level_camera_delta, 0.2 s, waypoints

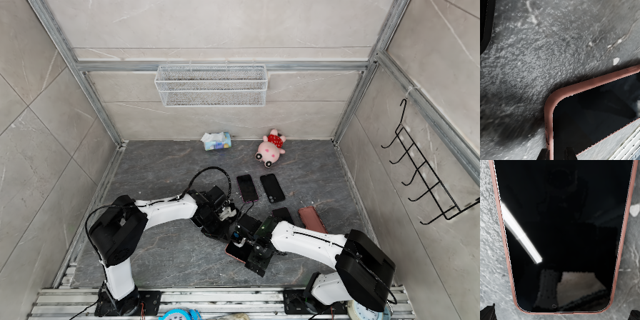R 77 850 250, -2 100 2, 47 -1 88, 86. L -51 856 315, 45 85 -27, 76 -52 -38, 12. Camera 888, 0 77 64, 100 0 0

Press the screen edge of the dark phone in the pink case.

R501496503495500495486 L500500500500500500499
